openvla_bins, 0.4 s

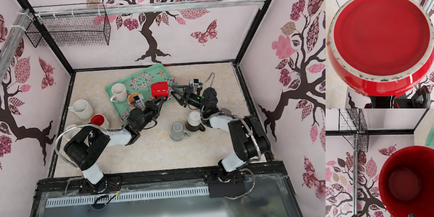R 55 -88 882, -87 -43 24, -1 50 86, 44. L -8 -44 903, 60 -69 40, -1 -51 -86, 13. Camera 956, -2 -49 -87

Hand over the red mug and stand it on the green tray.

112 118 134 128 128 127 122 129 128 130 127 127 129 0
